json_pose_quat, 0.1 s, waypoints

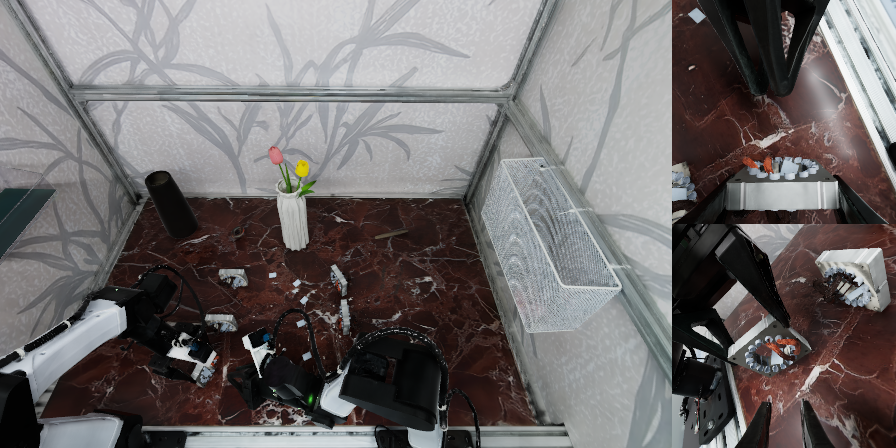R 136 105 64, 30 88 -37, 65 -47 -60, 24. L 155 187 76, -19 -51 -84, -94 34 0, 67. Camera -102 -110 867, 64 -1 -76, 0 -100 1
{"right": {"position": [0.136, 0.105, 0.064], "rotation": [0.465, -0.797, -0.220, -0.317], "gripper": 0.024}, "left": {"position": [0.155, 0.187, 0.076], "rotation": [0.231, 0.551, -0.786, 0.160], "gripper": 0.067}}

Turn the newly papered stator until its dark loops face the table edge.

{"right": {"position": [0.138, 0.065, 0.070], "rotation": [0.440, -0.789, -0.305, -0.303], "gripper": 0.025}, "left": {"rotation": [0.221, 0.596, -0.753, 0.173], "gripper": 0.027}}
